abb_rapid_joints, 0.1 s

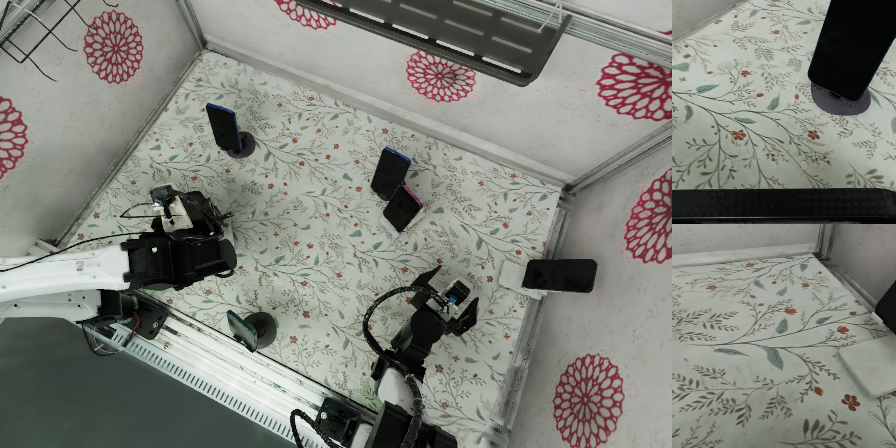R joints -1 91 14 58 18 3, 359 -360 101, 90 -33 -28, -33 -94 5, 93. L joints -49 80 46 -47 -62 -83, 263 223 153, 72 51 -46, 60 -80 5, 71. Camera 161 -170 853, 27 13 -95, 43 -90 0
T_ROB_R: MoveAbsJ [-0.8,91.0,13.9,57.8,18.5,3.0], vmax, fine, tool0;
T_ROB_R: g_MoveTo 93.2;
T_ROB_L: MoveAbsJ [-49.5,79.8,45.7,-47.0,-61.7,-82.8], vmax, fine, tool0;
T_ROB_L: g_MoveTo 71.2;

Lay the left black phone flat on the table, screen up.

T_ROB_L: MoveAbsJ [-51.1,76.6,53.6,-57.1,-62.1,-86.3], vmax, fine, tool0;
T_ROB_L: g_MoveTo 55.7;
